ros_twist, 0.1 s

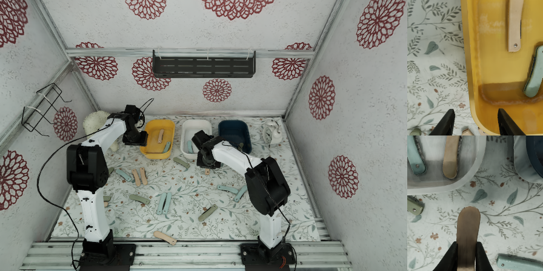R 355 -83 83, 30 2 -95, -9 -99 -5, 22. L 472 256 90, 26 -1 -97, -9 -100 -1, 49. Camera -125 -53 879, 64 -1 -77, -1 -100 1

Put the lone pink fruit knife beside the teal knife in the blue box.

right_twist: {linear: {x: 0.088, y: -0.066, z: 0.030}, angular: {x: 0.08, y: 0.01, z: 0.14}}
right_gripper: {position: 0.000}
left_twist: {linear: {x: -0.108, y: 0.106, z: -0.006}, angular: {x: -0.02, y: -0.01, z: -0.15}}
left_gripper: {position: 0.050}
